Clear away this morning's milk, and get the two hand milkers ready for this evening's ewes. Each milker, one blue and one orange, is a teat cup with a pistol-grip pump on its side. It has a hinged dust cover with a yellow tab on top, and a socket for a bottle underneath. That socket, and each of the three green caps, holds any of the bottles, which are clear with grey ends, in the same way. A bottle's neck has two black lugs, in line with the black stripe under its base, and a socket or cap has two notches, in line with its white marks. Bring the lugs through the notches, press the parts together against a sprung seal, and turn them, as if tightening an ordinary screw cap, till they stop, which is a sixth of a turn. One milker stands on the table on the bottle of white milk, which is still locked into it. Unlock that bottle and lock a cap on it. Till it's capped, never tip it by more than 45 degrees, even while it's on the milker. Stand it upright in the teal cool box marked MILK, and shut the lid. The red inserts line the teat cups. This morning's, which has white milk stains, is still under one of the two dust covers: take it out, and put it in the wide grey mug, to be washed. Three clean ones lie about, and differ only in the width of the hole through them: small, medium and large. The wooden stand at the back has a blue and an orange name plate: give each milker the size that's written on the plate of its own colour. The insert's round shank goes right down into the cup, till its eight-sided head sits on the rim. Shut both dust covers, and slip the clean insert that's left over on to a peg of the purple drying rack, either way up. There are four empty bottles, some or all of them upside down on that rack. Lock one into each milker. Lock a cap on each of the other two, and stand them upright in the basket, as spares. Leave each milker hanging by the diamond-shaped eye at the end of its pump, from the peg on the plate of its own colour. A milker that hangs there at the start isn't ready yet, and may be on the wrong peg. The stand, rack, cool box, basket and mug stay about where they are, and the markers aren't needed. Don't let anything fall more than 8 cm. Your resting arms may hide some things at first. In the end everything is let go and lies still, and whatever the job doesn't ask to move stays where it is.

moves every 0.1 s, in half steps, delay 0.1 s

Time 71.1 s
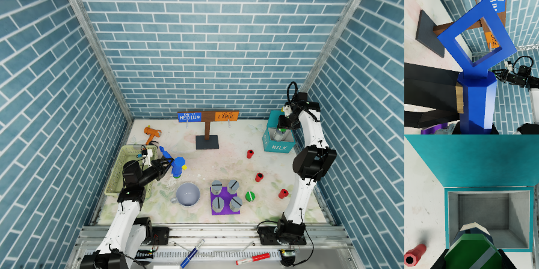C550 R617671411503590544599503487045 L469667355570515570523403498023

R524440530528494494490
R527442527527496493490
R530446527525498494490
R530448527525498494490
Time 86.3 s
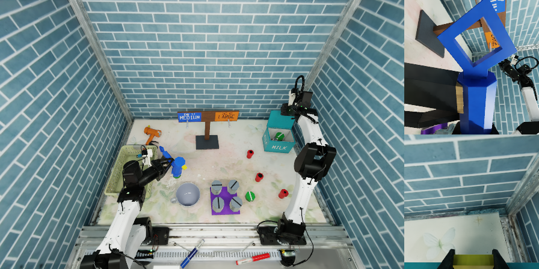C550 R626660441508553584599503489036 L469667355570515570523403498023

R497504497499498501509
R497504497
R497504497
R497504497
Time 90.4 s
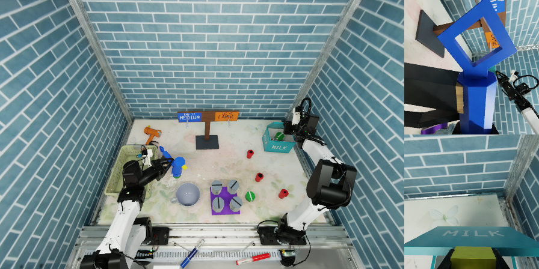C550 R623665413507543590599503490036 L469667355570515570523403498023

R506492480530502496500
R506490483530502496500
R507488487533502496500
R507482490535502496500
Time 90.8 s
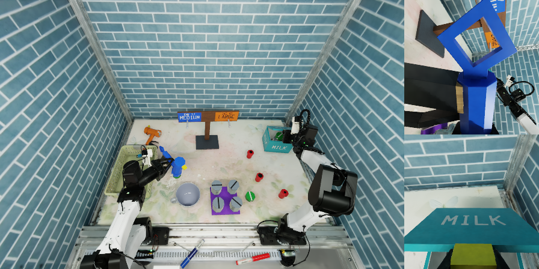C550 R622673406507541591599503490036 L469667355570515570523403498023

R508478494538502496500
R510470499541502493500
R510462504544502493500
R510462507545502492500
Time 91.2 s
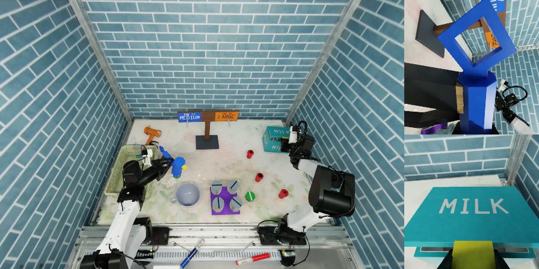C550 R622683400508538592599504490036 L469667355570515570523403498023

R510474507541502493500
R511484508537500494500
R513478513533500496500
R511478514530500496500
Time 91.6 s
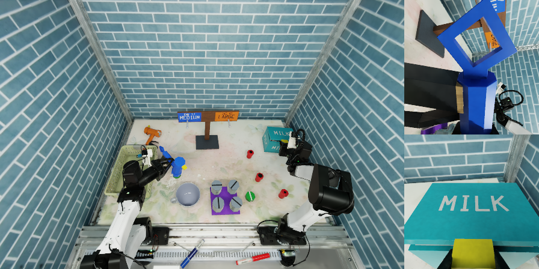C550 R621687398508530595599503490036 L469667355570515570523403498023

R510478513527500496500
R508474514525500497500
R510480513523500497500
R507482513523500497500
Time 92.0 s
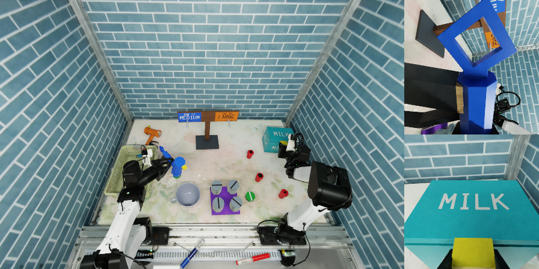C550 R621689398508526596600503491036 L469667355570515570523403498023

R507486513521500499500
R508482511520502497500
R508482511518502499500
R510486510516502499500
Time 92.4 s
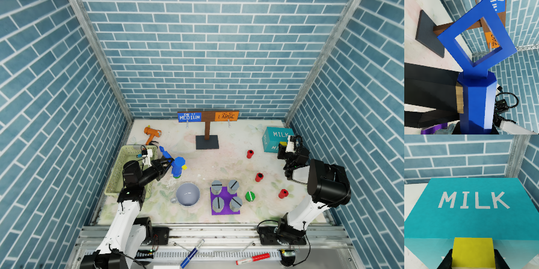C550 R621691398508524597600503491036 L469667355570515570523403498023

R511492508513502499500
R511494508511502500500
R511494508510502499500
R510494510510502499500
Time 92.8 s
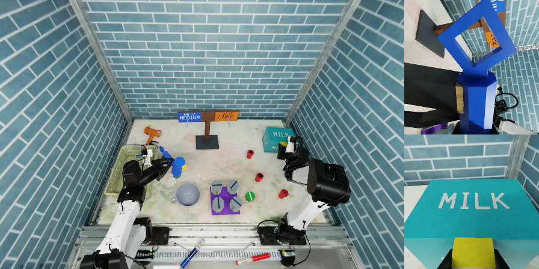C550 R621691398508522597600503491036 L469667355570515570523403498023

R511494508510502499500
R511494508510502499500
R511494508508502500500
R508492508507502499500
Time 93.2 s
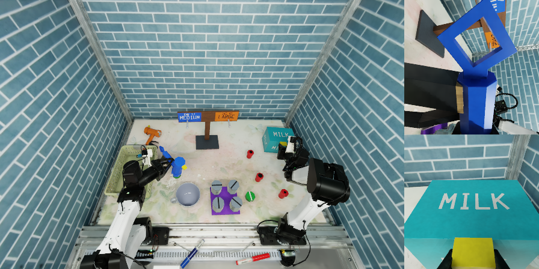C550 R621691398508521598600504491036 L469667355570515570523403498023

R508494508506502500500
R508494508506502500500
R508494508504504499526
R510494507504504499526
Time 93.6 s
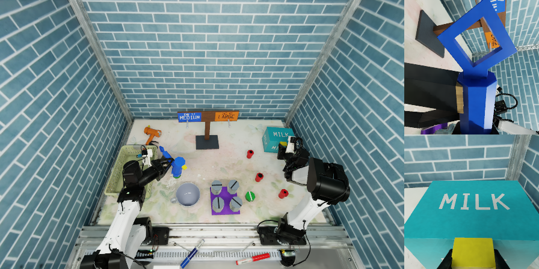C550 R621691398507521598600504492041 L469667355570515570523403498023

R514484508508506497514
R514464511513506496500
R511460511514504494500
R511462511514504494500
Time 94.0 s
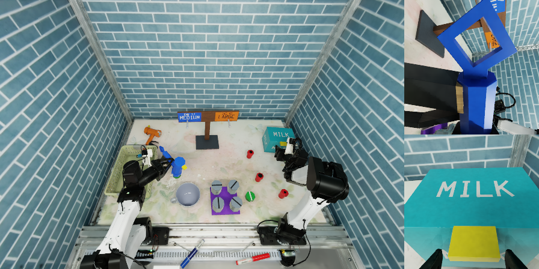C550 R621695397506524597600506492061 L469667355570515570523403498023

R511464511514504494500
R508470508510504496500
R506478506506502497500
R503488503
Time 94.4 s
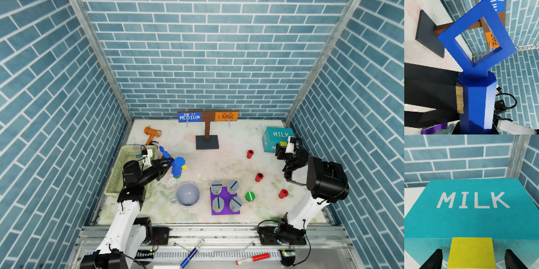C550 R622692398508519598600504491061 L469667355570515570523403498023

R499490493
R497490486
R494484469497498500500
R492488458
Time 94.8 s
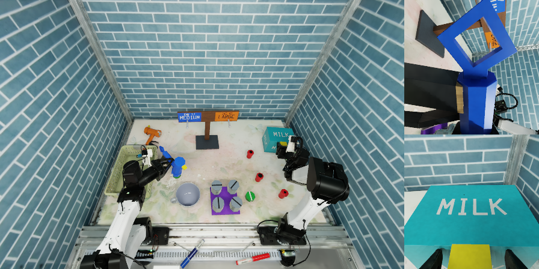C550 R622689399508517598600503491061 L469667355570515570523403498023

R490502456492498503500
R493510453489498503500
R491516449487498504500
R490516451487498504500
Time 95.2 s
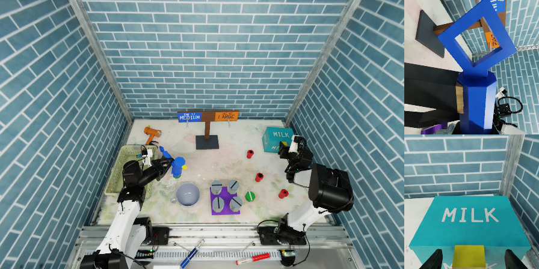C550 R622682394510514599599503490061 L469667355570515570523403498023

R489514460489496503500
R489524475489496503500
R490536479487496504500
R490542482484494504500
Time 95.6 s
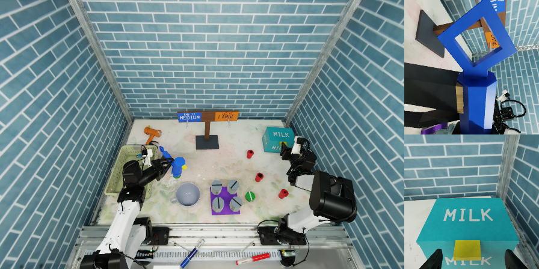C550 R622679390511512599599502489061 L469667355570515570523403498023

R490538484487494504500
R490536484487494504500
R489534486489496503500
R490530487489496503500
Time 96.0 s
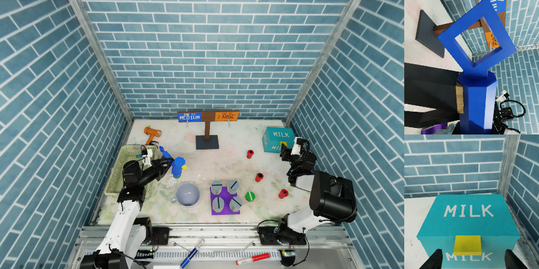C550 R622681389510514598599503489061 L469667355570515570523403498023

R493518493493498501500
R497508497
hold
hold
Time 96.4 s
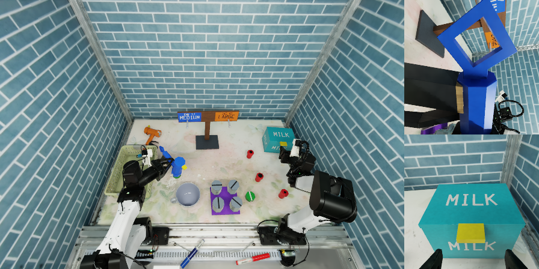C550 R621684388509519598599504490061 L469667355570515570523403498023

hold
hold
R487498496497498492500 L507496510497502503490
R476498493493494484500 L516492521494504506490
R453492484493492476482 L531478540492508508490
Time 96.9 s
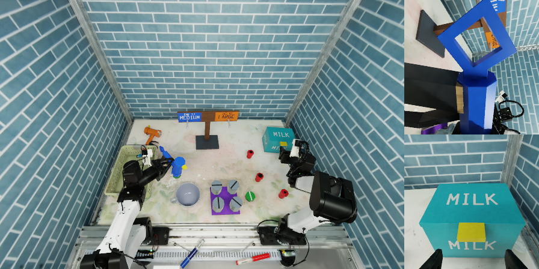C550 R620684387508519598600502491061 L469667356570516570523403499023

R438490480492490472482 L545466554493512513490
R442496479490492473490 L541468549494510511490
R446496477490494473485 L547476549493510513490
R446500475490494473485 L551486548492510514490
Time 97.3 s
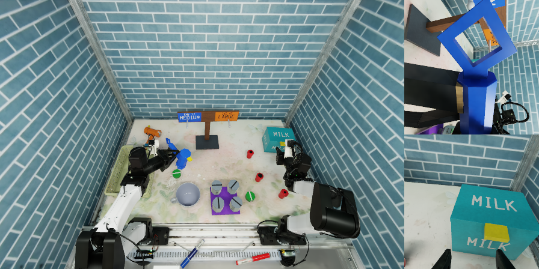C550 R610680384502519598599490500040 L476661364573521565527404501023

R438502472490494473492 L559488551489514514490
R435502469490494473484 L562490551492514514490
R436502467492496472484 L565494548493514516490
R441504466490498473492 L569498544493514516490
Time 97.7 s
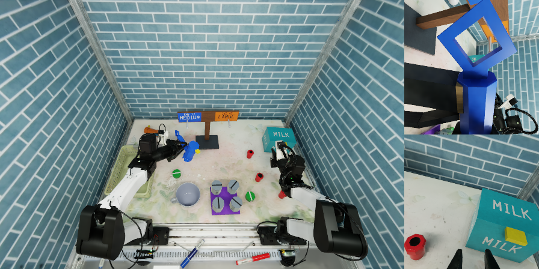C550 R598677380497520598597477508018 L486659373577528557532405503023

R445506465492498472486 L574504540493514516490
R446504463493500470486 L574508537493514516490
R448506462493500470500 L574512534493512516490
R448502462496500470500 L578518530494512517490
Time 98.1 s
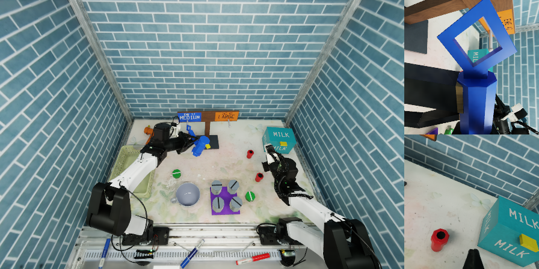C550 R585675374492520598592464515000 L498658380580535549538408503023

R450498462497502469500 L579520525494514517490
R453496462499502467500 L578522521494514517490
R452490463501502467500 L578526518496514516490
R455484466503504466500 L579530514496514516490
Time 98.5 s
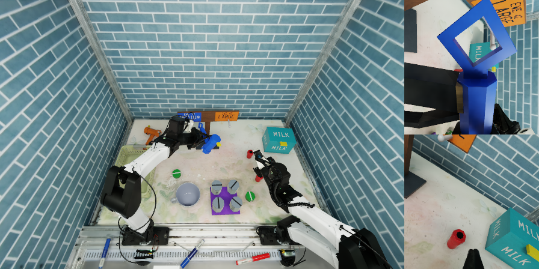C550 R572673367487520597585451522000 L512661385581541542545411502023

R453478470506504466500 L579532508496514516490
R452466477510502467500 L575530504497514514490
R449450483514502469500 L566526501499512513490
R445440487517502472500 L559522500499510513490
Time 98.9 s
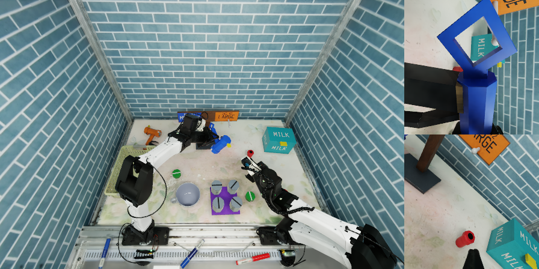C550 R562672360482520596574438526000 L525665387581547535550413500023

R445446493514502475500 L544516499499508510490
R455454497511504480500 L528512497499506507490
R462458501510504484500 L516510496499504504490
R469462503510504490500 L511508497
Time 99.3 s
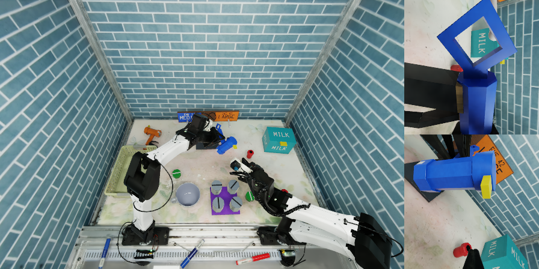C550 R552667358479517596563427527000 L531667387581549531552415498023

R472466503508504492500 L511506497
R482470504507506496500 L511504497
R482470504508504500500 L510502496
R483470506507504501500 L510500496
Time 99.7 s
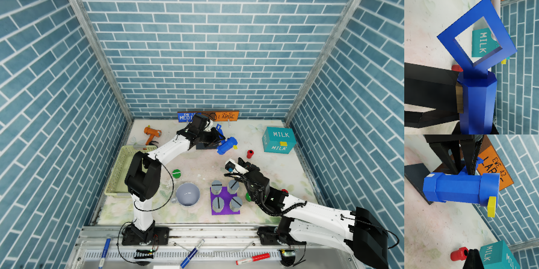C550 R548665357479517596558423527000 L532667388581550531553415498023

R479472504506504503500 L507500496
R476470504507502504500 L507502496
R476472504507502504500 L507502496
R480474506504502504500 L503504497
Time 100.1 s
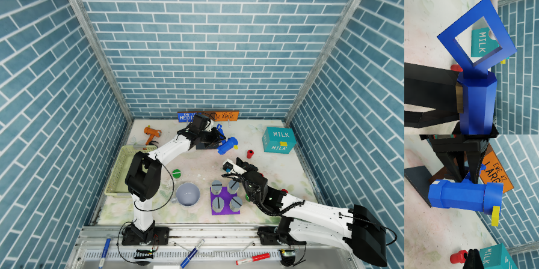C550 R545664357477517596556421527000 L533667387581550531553415498023

R484474507506504506500 L501504499
R490472507506506506500
R492478506504506504500
R494478506504506504500
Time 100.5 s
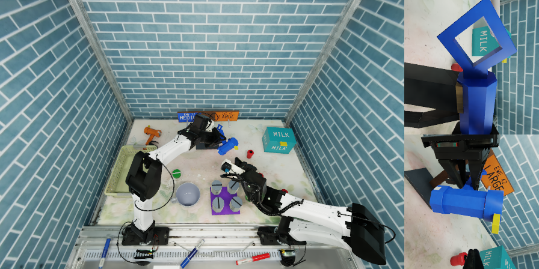C550 R544664357477517596555421527000 L533668387581551530554416498023

R494478506504506507500
R494480506504504507500
R494482506503504506500
R497486503503504506500
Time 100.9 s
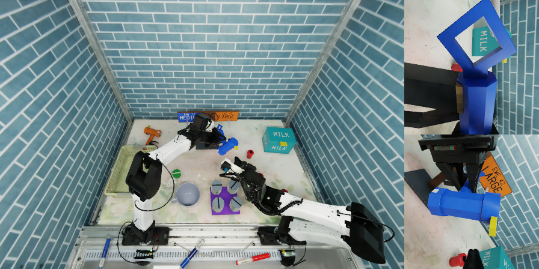C550 R543662357478516596556421526000 L533668387581551530554416498023

R499492501
hold
hold
hold
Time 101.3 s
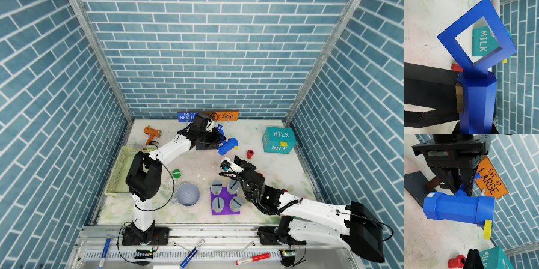C550 R543661357479514597558422524000 L533668387581551530554416498023

hold
hold
R496502510499496499500
R490502521500492497500
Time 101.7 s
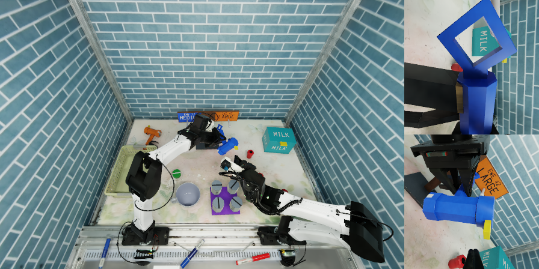C550 R543661357479514597558422524000 L533668387581551530554416498023

R487504538500492497500
R487502550500494497500
R489498548500492494500
R492496542499492493500
